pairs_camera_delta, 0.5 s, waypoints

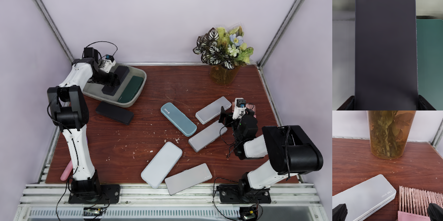R 320 -8 883, 5 -68 73, 100 -1 -8, 94. L -285 -152 987, 26 12 96, 93 23 -29, 68. Camera 846, 0 -53 -85

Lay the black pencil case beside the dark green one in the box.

R: position x=+0 y=+0 z=+0 | L: position x=-1 y=+19 z=+29 rotation rx=+0.0 ry=-0.2 rz=+0.4 grip=-18
